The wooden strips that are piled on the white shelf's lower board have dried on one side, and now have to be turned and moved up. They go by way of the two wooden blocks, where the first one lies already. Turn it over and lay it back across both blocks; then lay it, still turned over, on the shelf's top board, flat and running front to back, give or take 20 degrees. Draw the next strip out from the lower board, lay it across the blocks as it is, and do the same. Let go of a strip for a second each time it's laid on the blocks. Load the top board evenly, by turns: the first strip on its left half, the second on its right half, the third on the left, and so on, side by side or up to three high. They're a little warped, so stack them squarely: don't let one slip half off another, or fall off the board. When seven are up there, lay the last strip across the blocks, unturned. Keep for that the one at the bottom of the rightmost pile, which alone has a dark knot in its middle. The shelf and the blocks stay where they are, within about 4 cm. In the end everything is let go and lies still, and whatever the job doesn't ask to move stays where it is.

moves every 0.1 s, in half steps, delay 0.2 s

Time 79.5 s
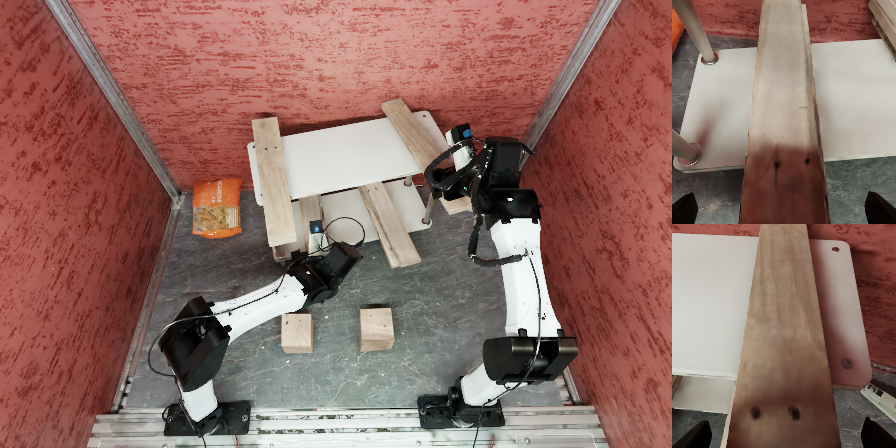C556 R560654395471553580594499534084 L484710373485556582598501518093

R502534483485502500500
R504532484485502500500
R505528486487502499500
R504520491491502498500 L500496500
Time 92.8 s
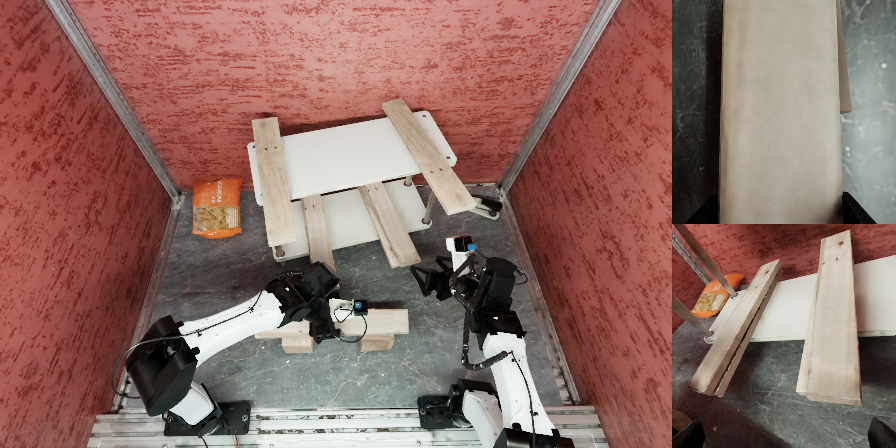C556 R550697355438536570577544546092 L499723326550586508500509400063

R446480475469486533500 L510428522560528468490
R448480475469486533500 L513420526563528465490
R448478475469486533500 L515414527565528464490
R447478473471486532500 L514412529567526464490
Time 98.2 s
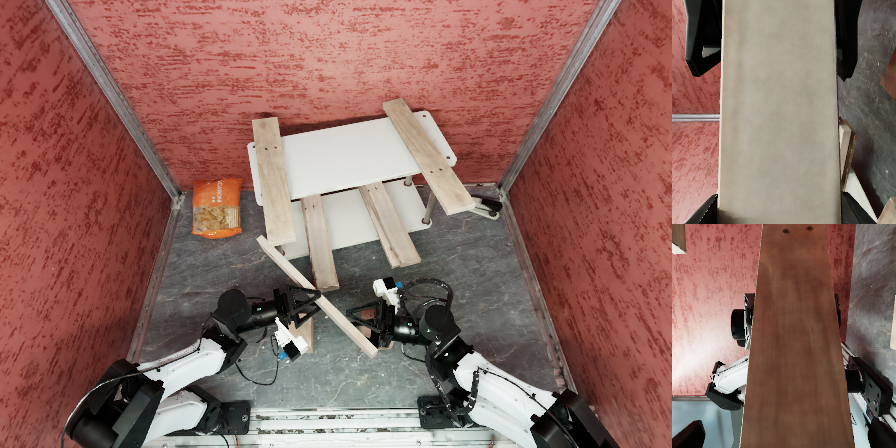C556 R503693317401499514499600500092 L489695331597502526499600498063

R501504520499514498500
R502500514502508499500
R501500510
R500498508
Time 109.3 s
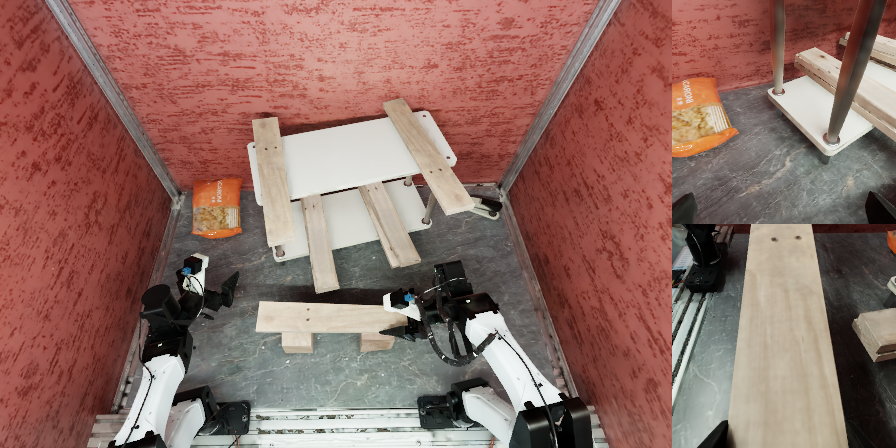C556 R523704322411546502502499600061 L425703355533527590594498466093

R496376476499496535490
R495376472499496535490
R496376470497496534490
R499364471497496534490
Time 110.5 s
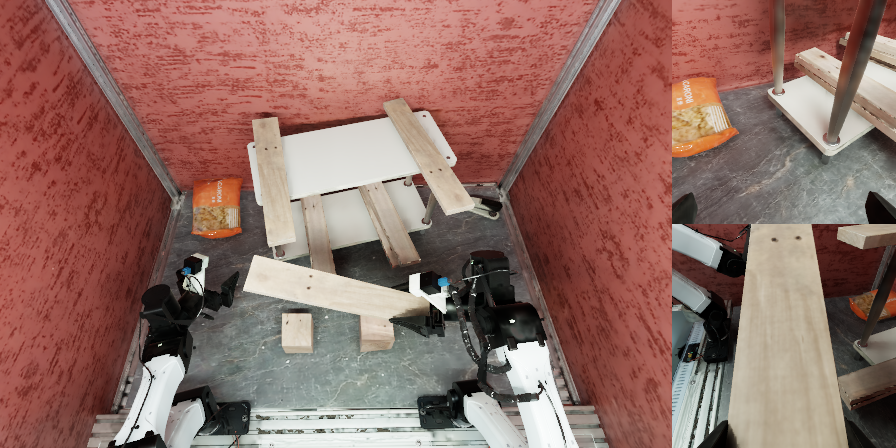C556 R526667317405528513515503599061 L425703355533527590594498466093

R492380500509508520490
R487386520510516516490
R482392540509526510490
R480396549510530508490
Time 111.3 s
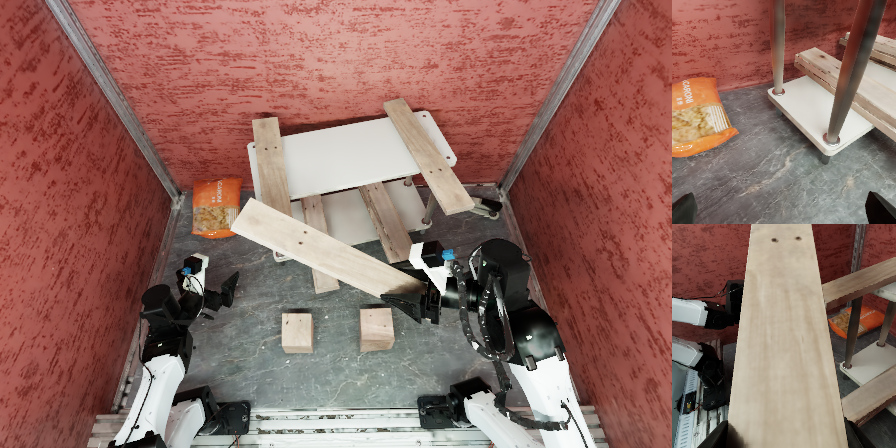C556 R519648323408525530533512593061 L425703355533527590594498466093

R483428600519550501490
R485420583524542504490
R484422587524544504490
R483424593522548505490
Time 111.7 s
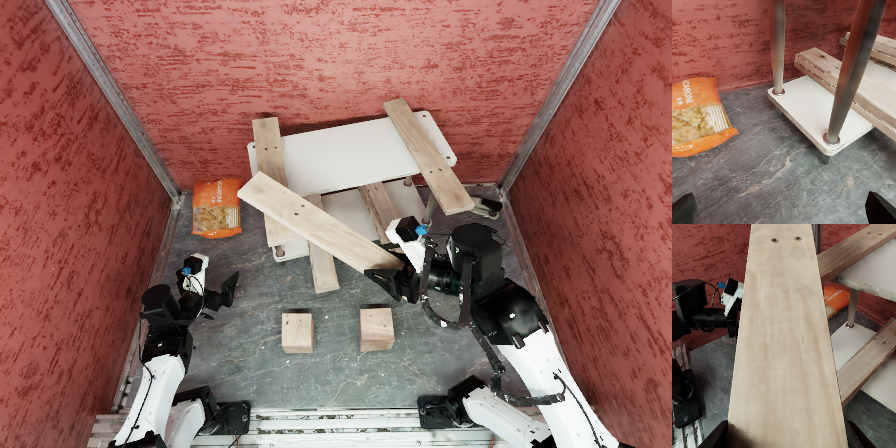C556 R514649334418536544551514585061 L425703355533527590594498466093

R484420587522542506490
R483420593522544506490
R484418597522548506490
R482414588525542508490
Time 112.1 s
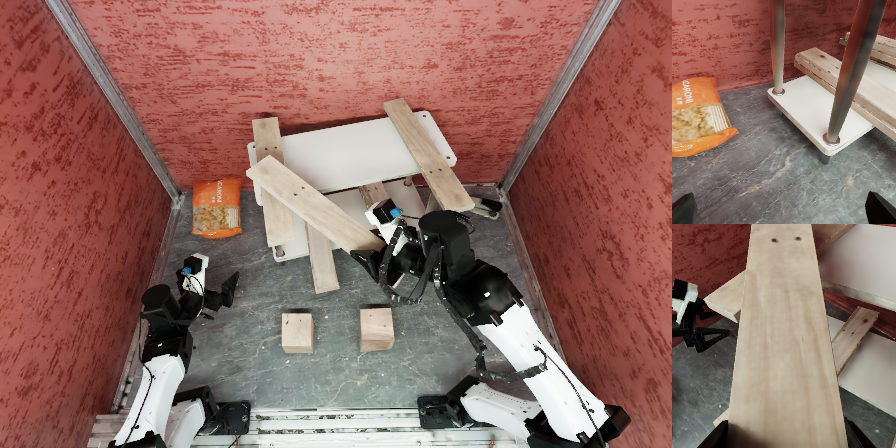C556 R510652345430545556566510574061 L425703355533527590594498466093

R479414592523544508490
R480416596523546508490
R482412590523544510490
R481418594523544510490
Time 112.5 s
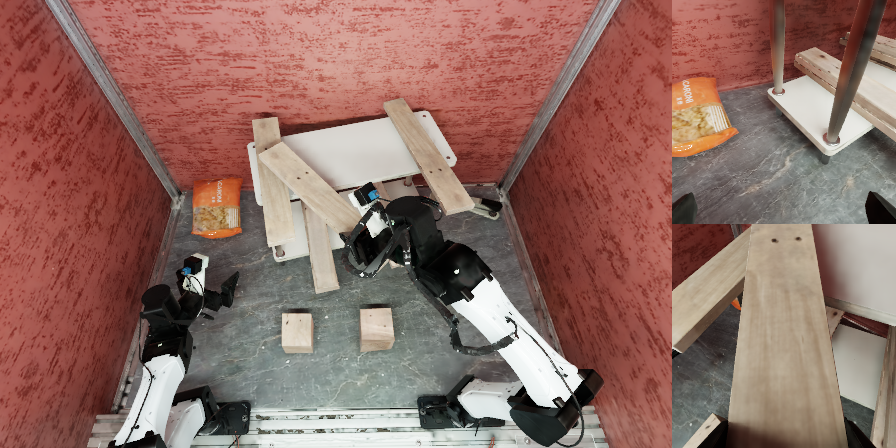C556 R505653356445552565578504562061 L425703355533527590594498466093

R484422595521546509490
R484422589521544511490
R491444575517536510490
R500462556513528509490
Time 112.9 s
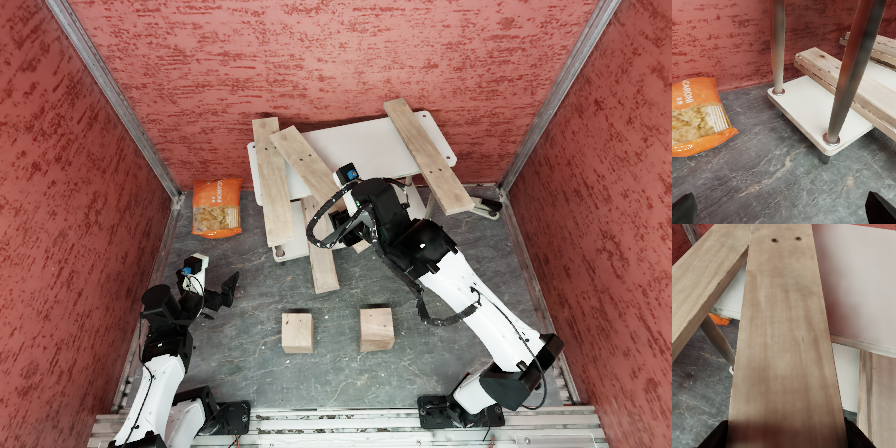C556 R500653369461556573588499548061 L425703355533527590594498466093

R505470544511522510490
R505480542508520508490
R504484538508518506490
R506488538507516504490
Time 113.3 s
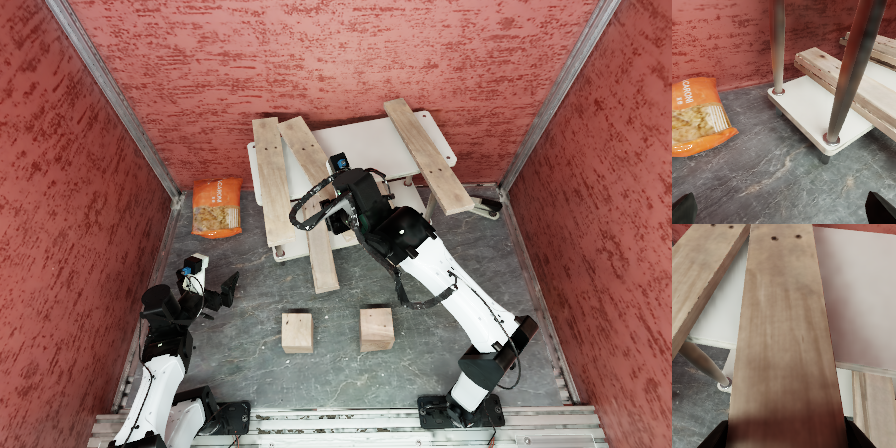C556 R498655373466557575591499542061 L425703355533527590594498466093

R506490531507512502490
R506478531510510508490
R504482530510510506490
R502488531508510506490
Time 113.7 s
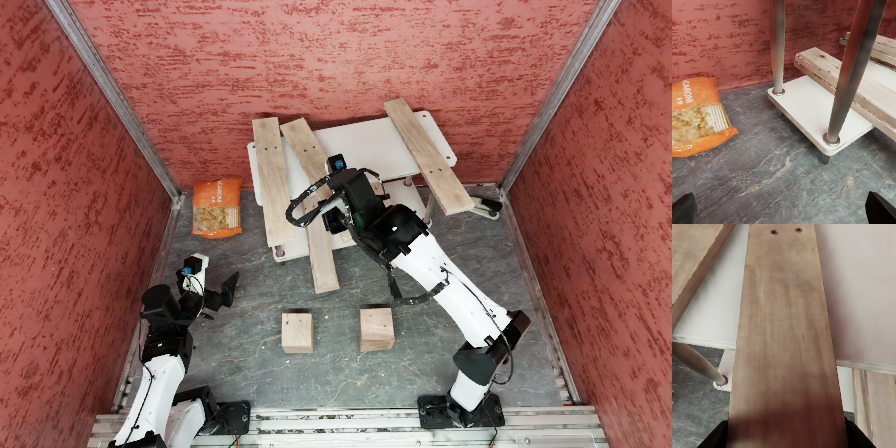C556 R498658374469559574592499540061 L425703355533527590594498466093

R502494531507510504490
R502494532507510504490
R502492531507508504490
R502492531507508504490
R504492530507508504490
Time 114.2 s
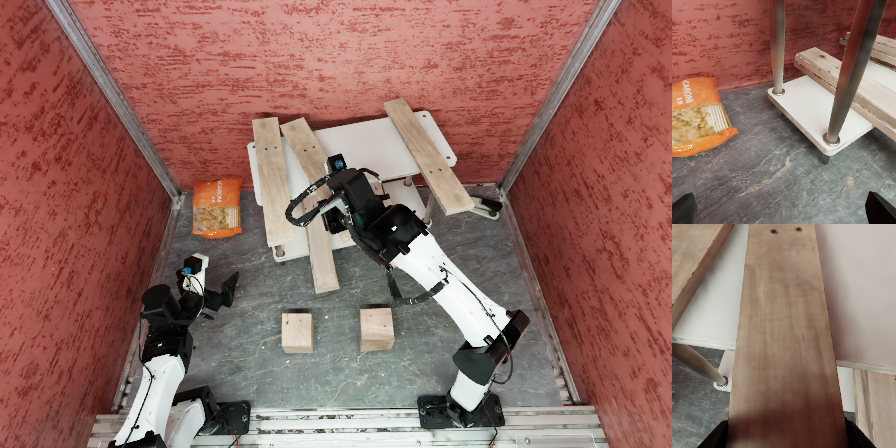C556 R498658374469560574592499540061 L425703355533527590594498466093

R504492530507508504490
R504492530507508504490
R503490528507508504490
R506486521507508504490
R504488515507506502490
R503486512507504502490
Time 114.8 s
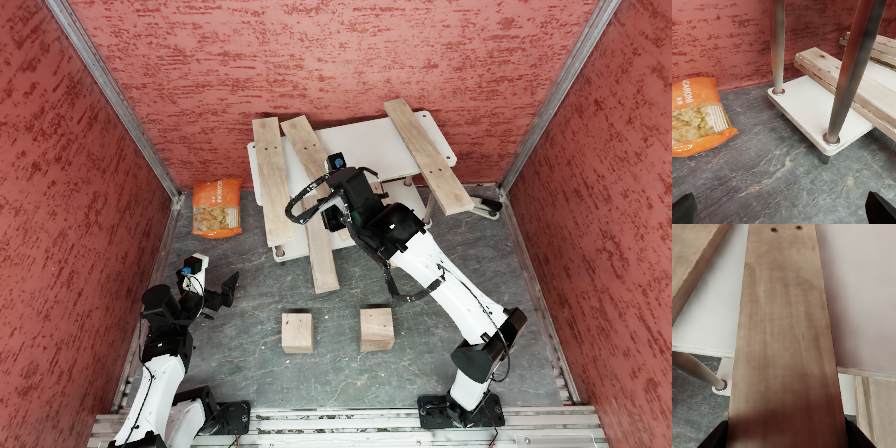C556 R498659376469559575592500538061 L425703355533527590594498466093

R502486508504504501490
R502488506
R501486502
R501488496
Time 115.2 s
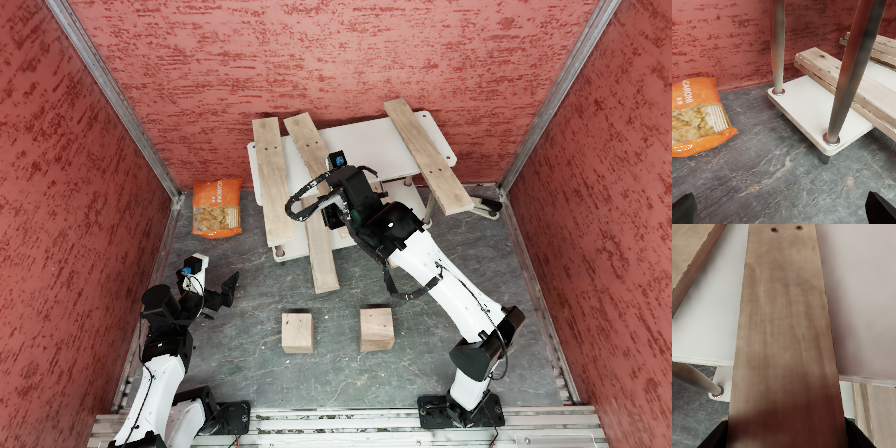C556 R498659378471558576593500536061 L425703355533527590594498466093

R500488494
R500488494502498501526
R501488496502498501526
R500492494502498501518
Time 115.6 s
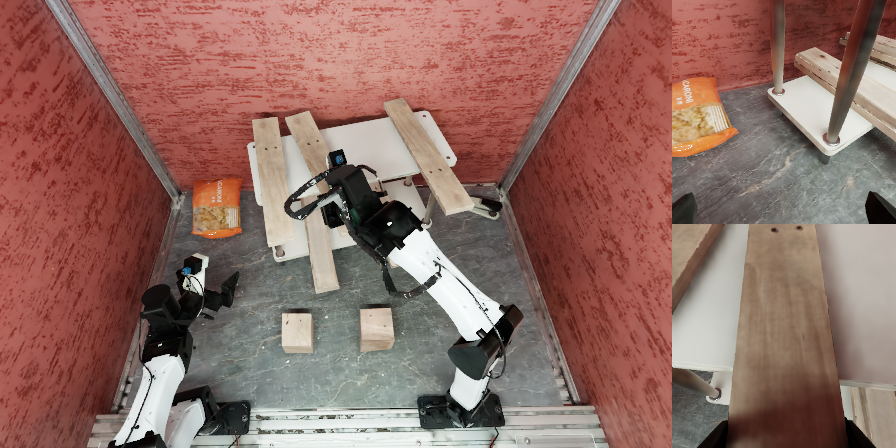C556 R498658379472557577594499535067 L425703355533527590594498466093

R499502490
R499506488
R499508488496496499500
R499508488496496499500
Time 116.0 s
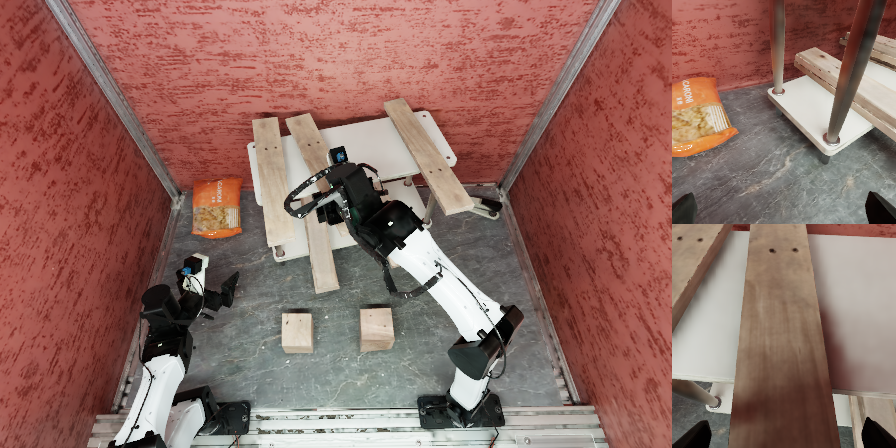C556 R498656380472555579594500534085 L425703355533527590594498466093

R499510490496496499500
R498512492495496497500
R497512495
R497510497
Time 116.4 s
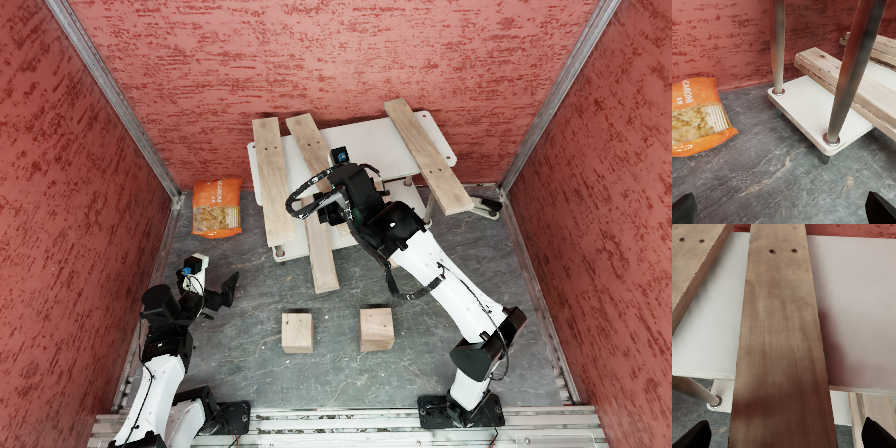C556 R499656379471555578594500535085 L425703355533527590594498466093

R499508498
R500508500
R500506500
R498504501
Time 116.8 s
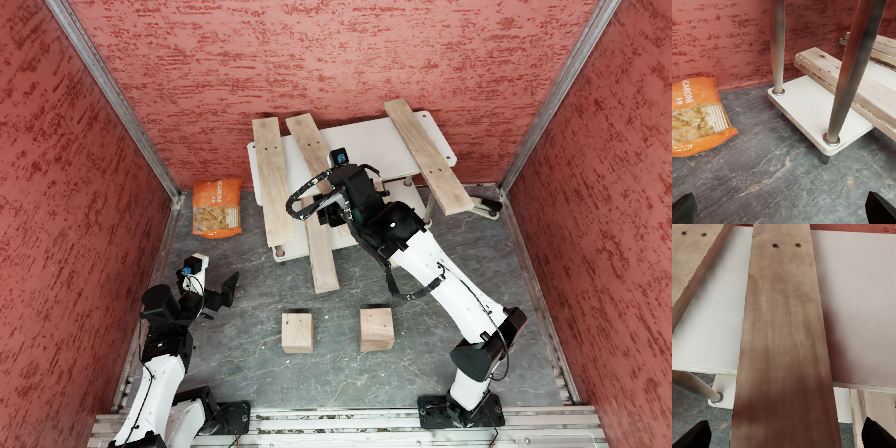C556 R499657378471556577593500536085 L425703355533527590594498466093

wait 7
R505480488505500503507
R512460474510500506507
R533456454510502506500
R551452435509502504500
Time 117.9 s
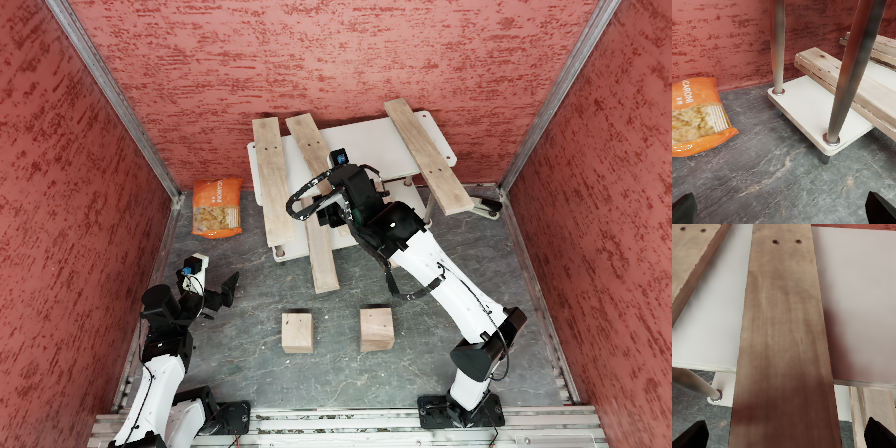C556 R499657378471557577593500536091 L425703355533527590594498466093

R563452425509502504500
R548462446507502504500
R549484450502502499500
R550502447
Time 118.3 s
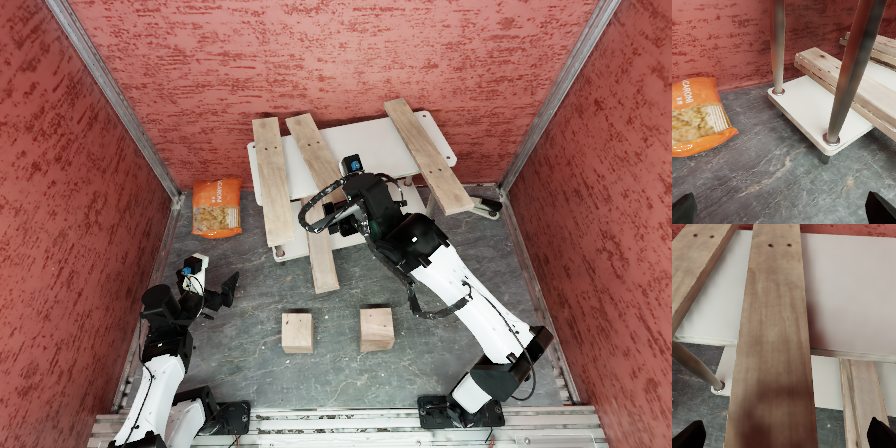C556 R507650368469553579593501536091 L425703355533527590594498466093

R560514437495502495500
R554504444
R555504448499502498500
R558520452498502499500
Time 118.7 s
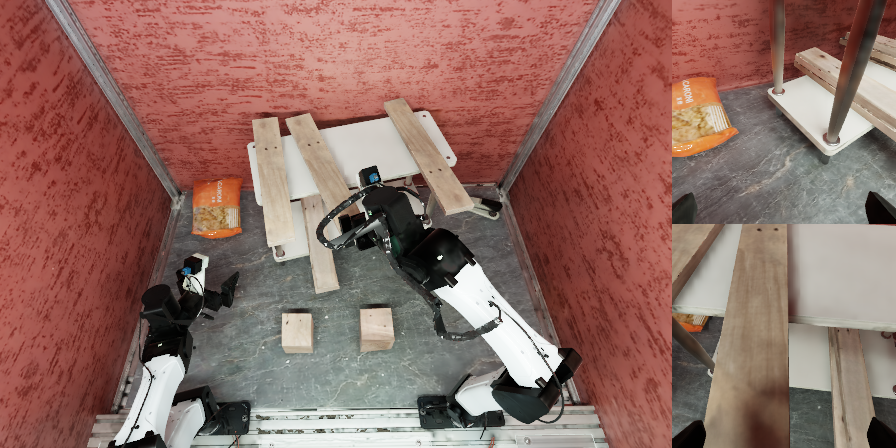C556 R515650360470554578593500536091 L425703355533527590594498466093

R565540448495502497500
R551528460
R548536469
R544548480
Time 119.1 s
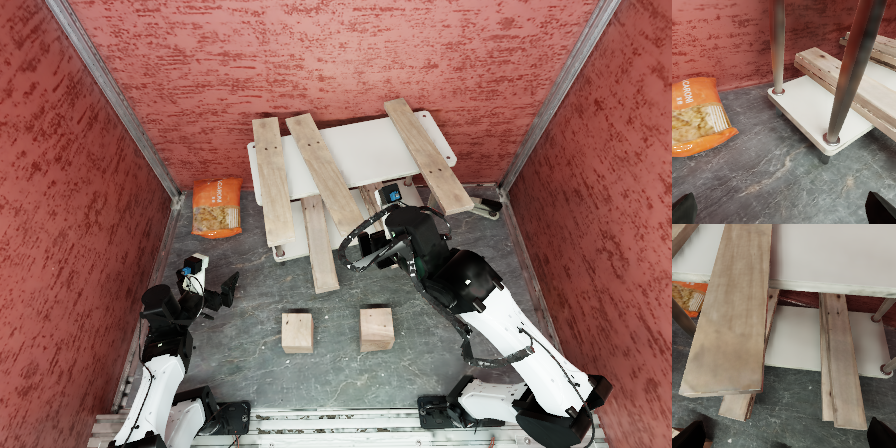C556 R524654351471556578593500536091 L425703355533527590594498466094

R547568481498500501500
R532542487
R523538494505498505500
R523544500508498506500
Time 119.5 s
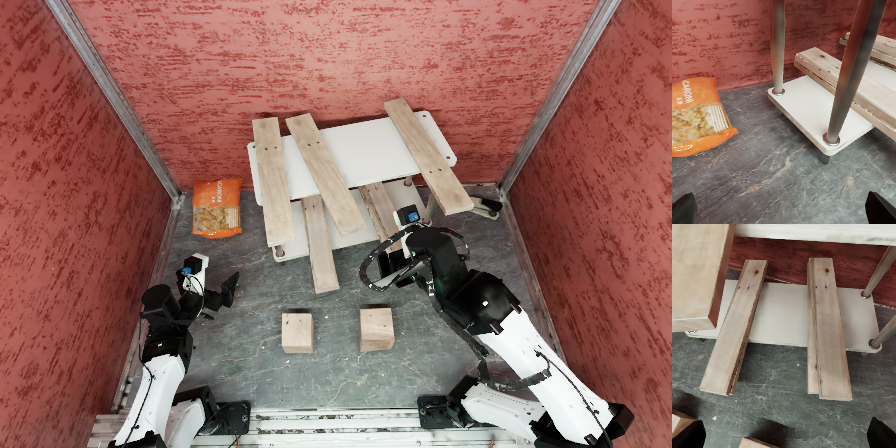C556 R533665347474560576594499534091 L425703355533527590594498466094

R531562500505498505500
R521544503505498505500
R518538504508496506500
R518544504510494508500
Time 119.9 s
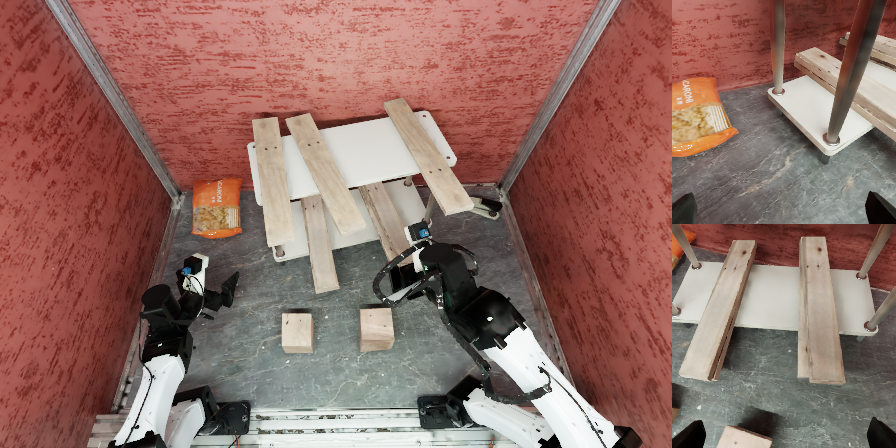C556 R539676345475561576595499532091 L425703355533527590594498466094

R529560501508496506500
R519544501508496506500
R514538507510494506500
R515546510510494506500
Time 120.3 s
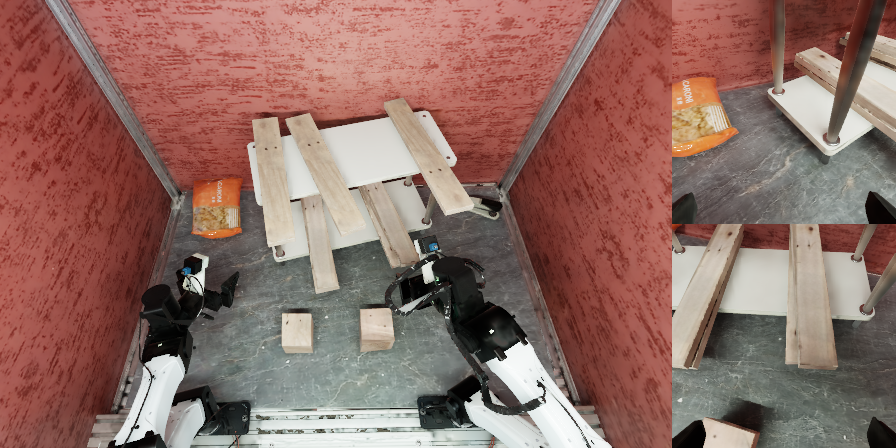C556 R545685344475560576595499531091 L425703355533527590594498466094

R524562512507496504500
R515544510507494504500
R504536530510492506500
R498536548512492505500
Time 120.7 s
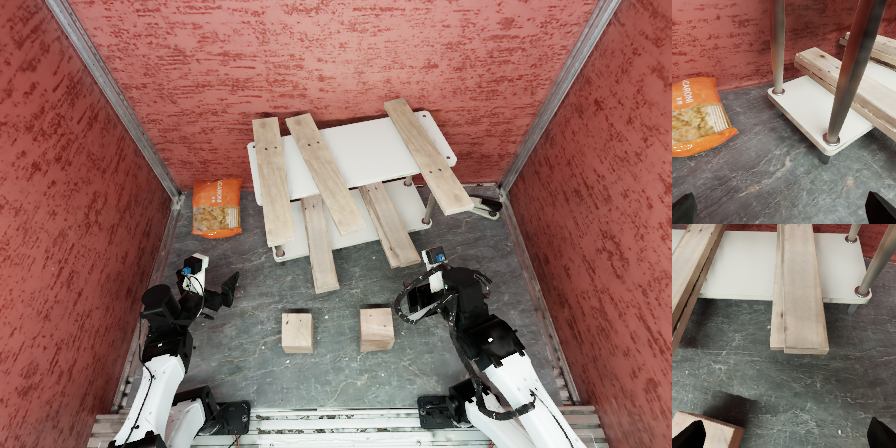C556 R550696344476561576595500530091 L425703355533527590594498466094

R501548560510494506500
R496536549509492504500
R485516562512492505500
R476498575516492506500
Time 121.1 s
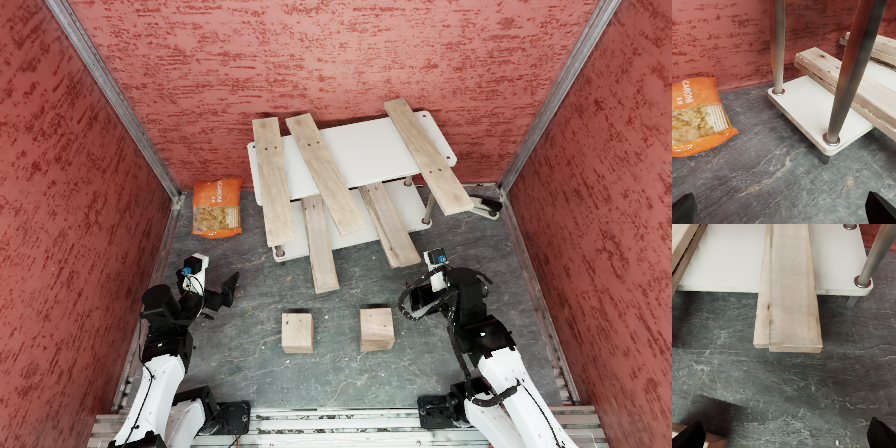C556 R553708350476562574595501530091 L425703355533527590594498466094

R473498594516494506500
R479490578516496504500
R478474580518496506500
R476456581522496506500
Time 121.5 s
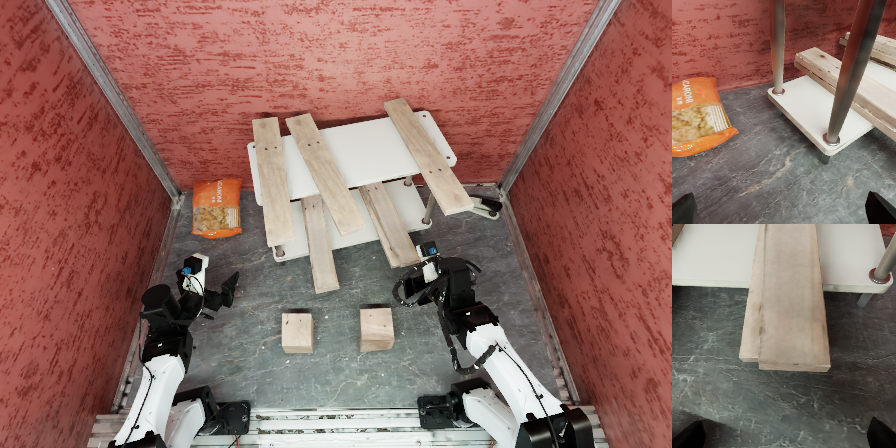C556 R551716359475565572595501532091 L425703355533527590594498466094

R476462581520498505500
R481472567516498506500
R482474557514498505500
R487472543514498505500
